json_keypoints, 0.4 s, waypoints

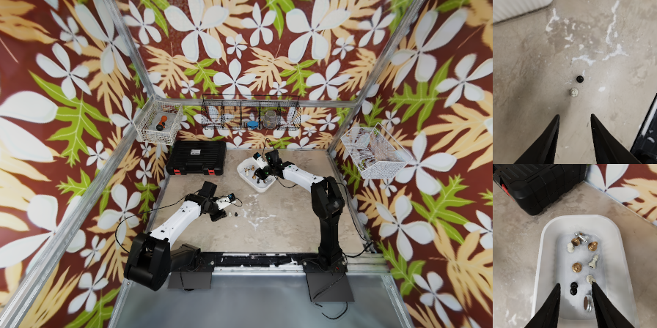R 464 -12 102, 45 48 -75, 70 -71 -3, 45. L 219 176 83, 19 -41 -89, -90 -43 1, 45. Camera -116 66 895, 63 -1 -78, 0 -100 1
{"right": {"points": [410.3, -69.3, 192.3, 441.5, 11.2, 102.8, 487.3, -34.9, 100.9]}, "left": {"points": [196.8, 226.1, 190.2, 189.7, 162.5, 83.6, 248.7, 190.5, 83.0]}}

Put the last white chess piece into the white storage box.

{"right": {"points": [327.5, -195.1, 226.1, 382.2, -131.3, 134.3, 410.9, -190.5, 133.9]}, "left": {"points": [196.4, 226.0, 190.2, 189.5, 162.3, 83.5, 248.9, 190.6, 83.1]}}
